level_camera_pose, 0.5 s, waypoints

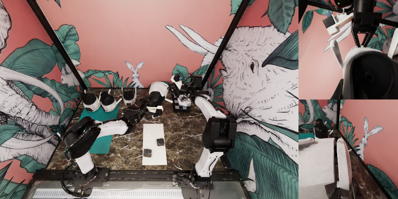R 136 527 544, -84 25 47, 44 -17 88, 16. L 35 519 452, 62 -22 76, 32 95 2, 17. Camera 795, 1 77 64, 100 -1 0
R534632386416525547544483588016 L509630363562478576532595502017

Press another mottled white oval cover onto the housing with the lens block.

R528632380409524535534489594000 L505628366549477584534594506000
